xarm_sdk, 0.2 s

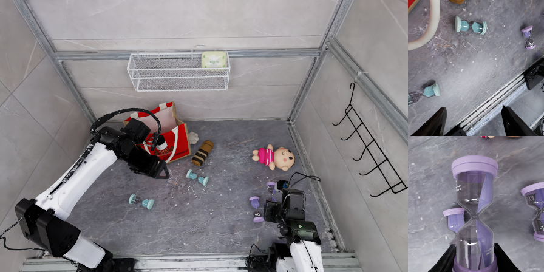R 187 -316 95, 58 1 -81, -15 -98 -12, 43. L 266 109 232, 1 -45 -90, -43 -81 40, 64. Camera -110 -51 897, 64 -1 -77, -2 -100 -1
right.set_servo_cartesian([187.2, -315.8, 95.0, -171.7, -34.7, -13.7])
right.set_gripper_position(404)
left.set_servo_cartesian([265.9, 109.0, 231.5, 156.2, -11.8, -23.0])
left.set_gripper_position(607)

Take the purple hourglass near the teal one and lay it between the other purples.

right.set_servo_cartesian([167.6, -337.8, 87.4, -178.2, -27.8, -1.9])
right.set_gripper_position(0)
left.set_servo_cartesian([267.7, 151.7, 225.3, 161.7, -12.0, -18.1])
left.set_gripper_position(604)
